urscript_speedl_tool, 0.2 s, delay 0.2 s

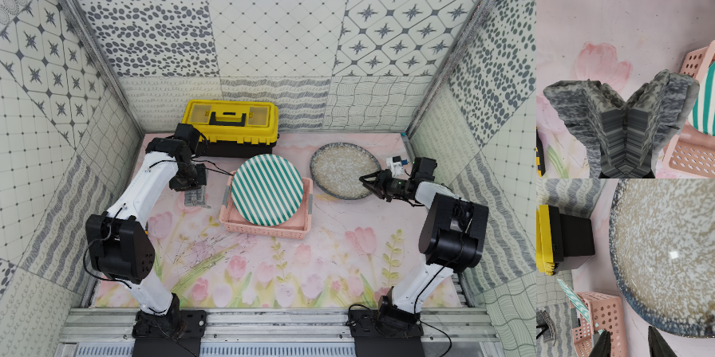R 322 828 546, -68 50 54, 51 85 -15, 32. L -234 761 486, -4 97 22, 99 0 15, 10. Camera 933, -1 83 56, 100 1 0

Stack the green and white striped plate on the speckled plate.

speedl(in_tool([-0.003, -0.070, 0.126, 0.32, -0.51, -0.40]), a=5) # right
rq_move(162) # right
speedl(in_tool([0.000, 0.000, 0.000, 0.00, 0.00, 0.00]), a=5) # left
rq_move(255) # left
